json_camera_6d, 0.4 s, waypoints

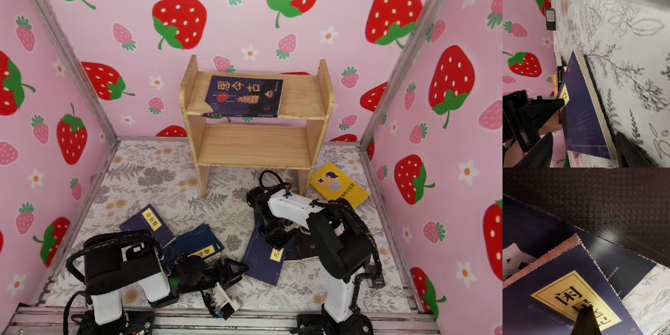R 88 265 871, 14 73 67, 61 47 -64, 0. L -32 329 812, 88 4 48, -37 69 62, 60. Camera 872, 1 -64 -77
{"right": {"position": [0.088, 0.265, 0.871], "rotation": [0.780, -0.498, 0.379, 0.611, 0.472, -0.635], "gripper": 0.000}, "left": {"position": [-0.032, 0.329, 0.812], "rotation": [0.307, 0.718, -0.625, -0.368, 0.695, 0.617], "gripper": 0.060}}

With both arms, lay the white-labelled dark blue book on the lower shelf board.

{"right": {"position": [0.070, 0.253, 0.883], "rotation": [0.781, -0.475, 0.405, 0.623, 0.540, -0.566], "gripper": 0.000}, "left": {"position": [-0.031, 0.320, 0.823], "rotation": [0.356, 0.723, -0.592, -0.346, 0.690, 0.635], "gripper": 0.060}}
